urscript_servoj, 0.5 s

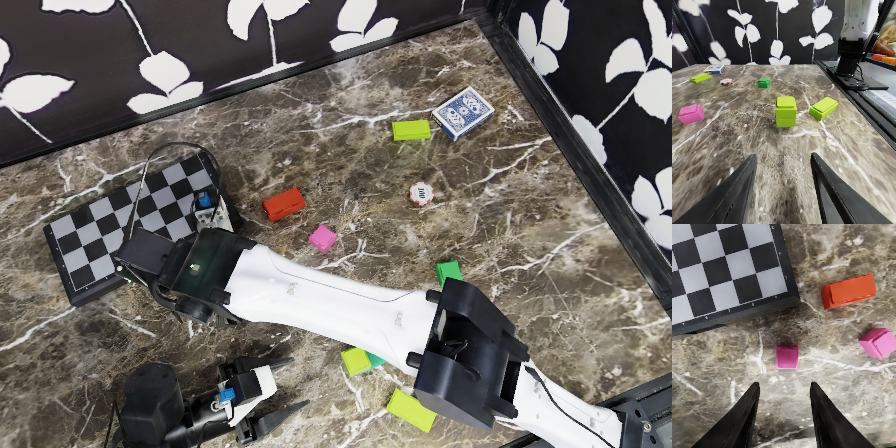R joints 50 140 129 -64 19 54, 393 60 74, 40 -5 -92, -13 -99 -1, 50. L joints -27 110 22 57 58 27, 220 32 50, 2 -97 -26, -100 -2 2, 55. Camera 137 -8 759, 37 -13 -92, -36 -93 -1
servoj([0.8752, 2.4482, 2.2442, -1.1188, 0.3379, 0.9405]) # right
rq_move(119) # right
servoj([-0.4699, 1.9173, 0.3870, 0.9894, 1.0197, 0.4641]) # left
rq_move(103) # left

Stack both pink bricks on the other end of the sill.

servoj([0.8639, 2.4692, 2.2381, -1.1068, 0.3574, 0.9443]) # right
rq_move(116) # right
rq_move(102) # left
